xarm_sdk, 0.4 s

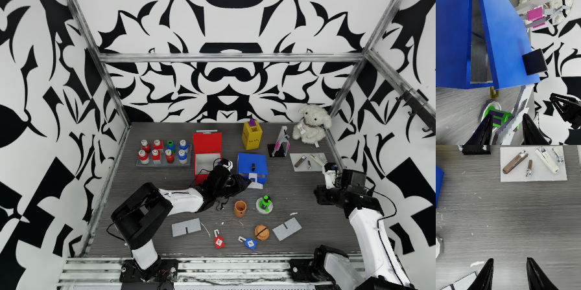R 250 -347 133, 57 0 -82, 0 -100 0, 35. L 299 -56 111, 42 -79 -45, -5 -52 85, 32. Camera -128 72 892, 63 -1 -78, -1 -100 1
right.set_servo_cartesian([249.5, -346.9, 133.1, -179.9, -34.9, -0.1])
right.set_gripper_position(332)
left.set_servo_cartesian([298.7, -56.1, 111.2, 117.8, -15.0, 20.3])
left.set_gripper_position(302)

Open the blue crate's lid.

right.set_servo_cartesian([249.4, -346.7, 133.0, -179.9, -34.9, -0.1])
left.set_servo_cartesian([307.7, -56.0, 161.3, 109.0, -1.2, 37.6])
left.set_gripper_position(201)
